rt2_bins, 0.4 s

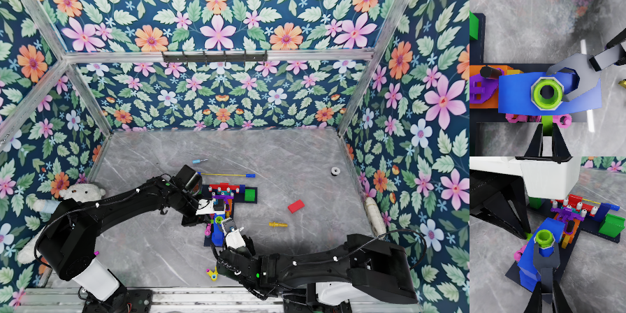R 170 -36 101, 78 37 -50, 42 -91 -1, 11. L 237 37 83, -4 -50 -86, -100 7 1, 10. Camera -119 -67 883, 62 1 -78, 0 -100 -1

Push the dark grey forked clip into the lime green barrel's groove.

0 130 129 128 128 128 128 254 128 128 128 128 128 128 255
